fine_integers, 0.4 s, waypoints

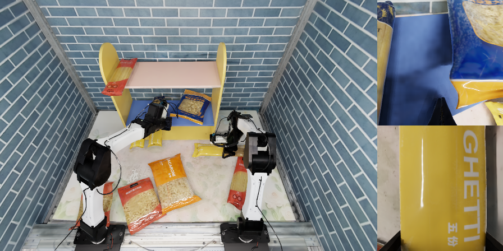R 394 -268 42, -9 30 -95, 99 -8 -12, 78. L 510 40 158, 69 -32 -65, -30 -94 14, 0. Camera -123 -65 881, 64 -1 -77, -1 -100 0
39372,-26760,4238,-21136,-19061,-2051,7771,51045,4047,15780,26190,-3222,11662,0

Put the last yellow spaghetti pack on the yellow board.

36418,-22561,8369,-26378,-13178,-2513,3682,42344,6374,19385,24834,-394,11643,0
